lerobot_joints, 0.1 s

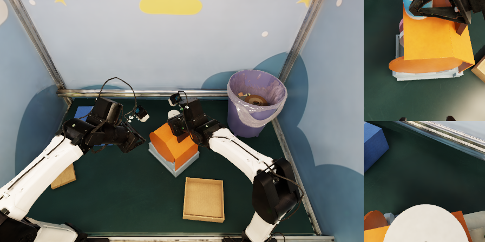R joints 33 97 81 -19 -1 0, 422 -29 229, 68 45 -57, 55 -84 -1, 48. L joints -27 81 82 -51 14 15, 307 97 263, 44 -50 -74, -75 -66 0, 33. Camera -133 -43 882, 64 -2 -76, 0 -100 2
{"right_j1.pos": 33.2, "right_j2.pos": 97.2, "right_j3.pos": 80.6, "right_j4.pos": -18.6, "right_j5.pos": -0.9, "right_j6.pos": 0.3, "right_grip.pos": 51, "left_j1.pos": -27.0, "left_j2.pos": 80.8, "left_j3.pos": 82.0, "left_j4.pos": -51.1, "left_j5.pos": 14.1, "left_j6.pos": 15.3, "left_grip.pos": 36}

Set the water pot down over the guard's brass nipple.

{"right_j1.pos": 33.2, "right_j2.pos": 97.4, "right_j3.pos": 80.6, "right_j4.pos": -18.6, "right_j5.pos": -1.0, "right_j6.pos": -0.3, "right_grip.pos": 81, "left_j1.pos": -27.0, "left_j2.pos": 80.8, "left_j3.pos": 82.0, "left_j4.pos": -51.1, "left_j5.pos": 14.1, "left_j6.pos": 15.3, "left_grip.pos": 37}
